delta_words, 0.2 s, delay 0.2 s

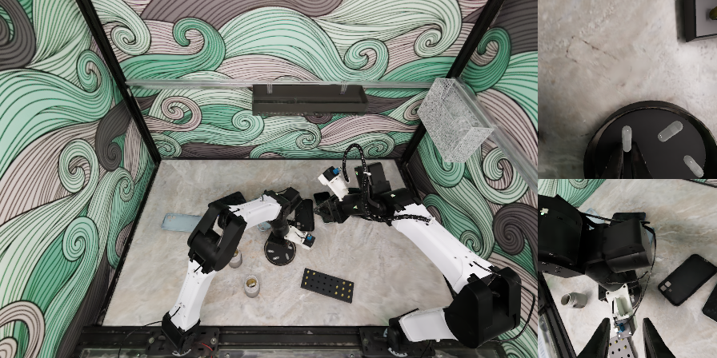R 156 670 448, -69 65 31, 63 34 70, 30. L 65 888 438, 23 97 -10, -43 0 -90, 10. Camera 908, 0 77 64, 100 0 0

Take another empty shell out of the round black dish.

R right 0 tipaway 0 open 1 L up 32 away 2 tipnear 2 ccw 8 tipright 9 close 3
